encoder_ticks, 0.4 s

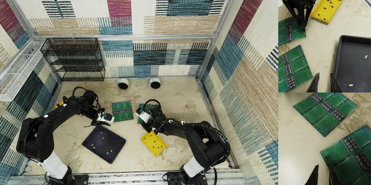R joints 29 90 39 3 -14 -21, 313 -90 49, 45 52 -73, 79 -61 5, 18. L joints -17 97 69 -54 42 95, 280 105 115, -11 -67 -74, -92 34 -18, 19. Camera -127 -61 884, 63 -1 -77, -3 -100 -1
2379,3071,2489,2083,1889,1814,18,1855,3156,2835,1431,2524,3127,19

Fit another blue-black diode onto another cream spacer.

2360,3000,2557,1853,1837,1528,18,1844,3136,2834,1395,2379,3159,18
